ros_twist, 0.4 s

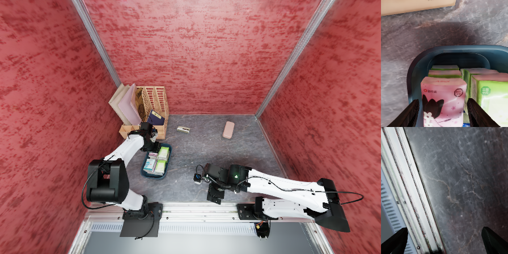R 91 -53 131, 5 23 -97, 97 -25 -1, 89. L 329 295 92, 24 -3 -97, -13 -99 0, 59. Camera -50 58 797, 63 -1 -77, 0 -100 1

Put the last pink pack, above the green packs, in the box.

right_twist: {linear: {x: 0.000, y: 0.000, z: 0.000}, angular: {x: 0.00, y: 0.00, z: 0.00}}
right_gripper: {position: 0.090}
left_twist: {linear: {x: 0.002, y: 0.102, z: 0.071}, angular: {x: 0.00, y: 0.00, z: 0.00}}
left_gripper: {position: 0.060}
